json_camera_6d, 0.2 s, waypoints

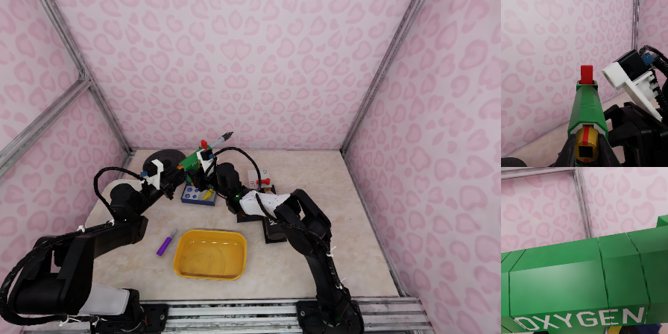R -213 6 815, -81 -40 43, 58 -45 68, 45. L -245 10 742, 63 -65 43, 78 54 -32, 20. Camera 828, 3 -66 -75
{"right": {"position": [-0.213, 0.006, 0.815], "rotation": [0.083, -0.797, -0.598, 0.582, -0.449, 0.679], "gripper": 0.045}, "left": {"position": [-0.245, 0.010, 0.742], "rotation": [0.024, -0.531, -0.847, 0.780, 0.540, -0.316], "gripper": 0.020}}

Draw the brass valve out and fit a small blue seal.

{"right": {"position": [-0.206, 0.001, 0.819], "rotation": [0.100, -0.794, -0.599, 0.613, -0.425, 0.666], "gripper": 0.000}, "left": {"position": [-0.248, 0.015, 0.737], "rotation": [0.025, -0.531, -0.847, 0.777, 0.543, -0.317], "gripper": 0.000}}
